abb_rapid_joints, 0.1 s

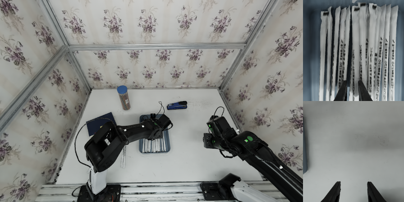R joints 26 56 51 -63 15 29, 204 -245 166, 46 -4 -89, -9 -100 0, 40. L joints -49 112 72 -34 -18 -48, 307 38 32, 40 3 -92, 3 -100 -1, 16. Camera -60 51 789, 65 -1 -76, -2 -100 0
T_ROB_R: MoveAbsJ [26.1,56.2,51.2,-63.0,14.6,29.3], vmax, fine, tool0;
T_ROB_R: g_MoveTo 39.6;
T_ROB_L: MoveAbsJ [-48.7,112.1,71.6,-34.4,-17.8,-47.6], vmax, fine, tool0;
T_ROB_L: g_MoveTo 16.2;

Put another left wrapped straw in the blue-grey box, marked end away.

T_ROB_R: g_MoveTo 40.1;
T_ROB_L: MoveAbsJ [-48.5,110.1,73.1,-37.6,-17.7,-47.4], vmax, fine, tool0;
